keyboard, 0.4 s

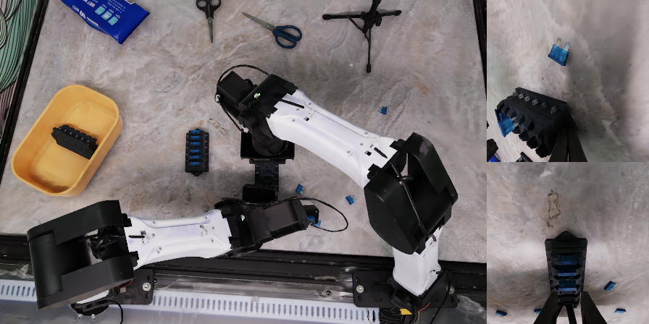R 29 780 262, 4 100 -1, 100 -4 -4, 21. L 22 827 194, 18 80 57, -5 59 -81, 0. Camera 845, -3 95 31, 100 3 0

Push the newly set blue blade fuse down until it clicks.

R> a2 f4 s1 x16
